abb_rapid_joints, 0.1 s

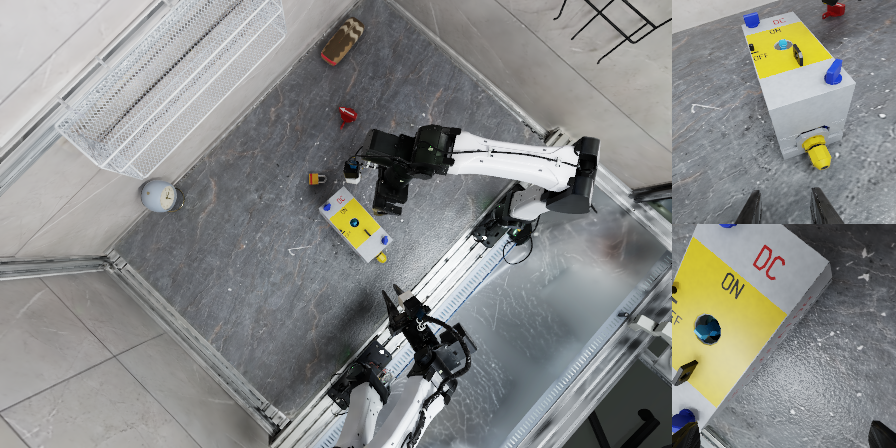R joints 29 102 88 -66 -18 -1, 299 -78 153, 0 36 -93, 53 -79 -31, 96. L joints -99 70 35 -40 -64 -65, 115 81 134, 87 -24 -43, -33 -93 -14, 29. Camera 289 91 928, 5 -5 -100, -73 -68 0
T_ROB_R: MoveAbsJ [29.4,102.1,88.2,-65.5,-18.3,-0.9], vmax, fine, tool0;
T_ROB_R: g_MoveTo 95.7;
T_ROB_L: MoveAbsJ [-98.8,70.5,34.6,-39.8,-64.2,-65.3], vmax, fine, tool0;
T_ROB_L: g_MoveTo 28.8;

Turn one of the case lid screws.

T_ROB_R: MoveAbsJ [18.4,89.9,70.9,-52.8,-38.5,-32.7], vmax, fine, tool0;
T_ROB_R: g_MoveTo 96.0;
T_ROB_L: MoveAbsJ [-84.8,76.0,54.8,-54.9,-40.7,-41.7], vmax, fine, tool0;
T_ROB_L: g_MoveTo 27.9;
